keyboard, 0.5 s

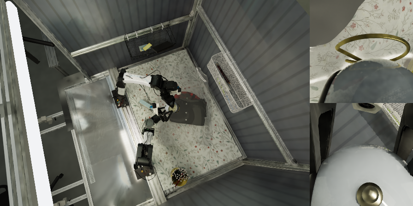R 98 1144 295, 82 -9 56, 30 -78 -56, 89. L 112 1125 332, 38 78 -50, 40 -63 -67, 53. Camera 1375, 0 96 29, 100 0 0

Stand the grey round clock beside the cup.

R> f3 s2 k2 e4 j2 x1 L> r1 x39
